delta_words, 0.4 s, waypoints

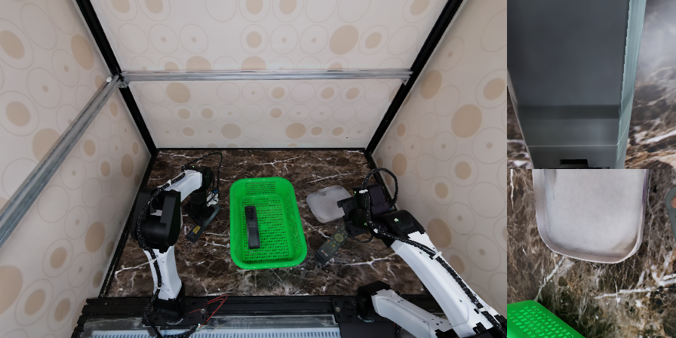R 315 690 386, -4 81 58, 30 57 -77, 72. L -206 829 423, -11 97 -21, 87 -1 -50, 6. Camera 881, 1 76 65, 100 -1 0

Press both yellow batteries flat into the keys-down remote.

R right 0 tipaway 0 L left 3 down 16 near 2 tipnear 3 ccw 1 tipleft 2 close 1
